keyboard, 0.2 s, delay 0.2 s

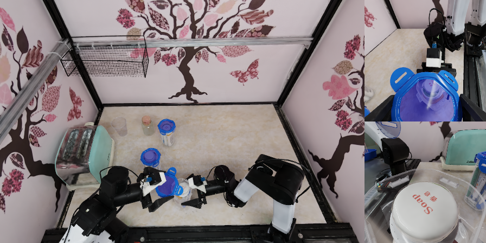R -7 781 271, -98 16 -15, -15 1 99, 76. L -64 648 255, 85 38 37, 33 15 -93, 86. Camera 875, -1 77 64, 100 1 0

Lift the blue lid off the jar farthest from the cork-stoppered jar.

R> x12 L> f1 x10
